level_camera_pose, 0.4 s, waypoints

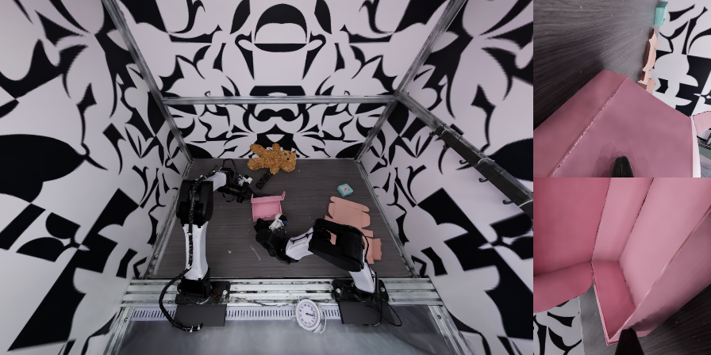R -32 764 335, -37 40 84, 36 90 -26, 0. L -49 720 446, 92 39 -10, 39 -92 6, 0. Camera 802, 0 78 62, 100 0 0
R492691334463540584536590474000 L488680362592539490539408506000

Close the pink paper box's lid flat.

L489678358587546483547412505000
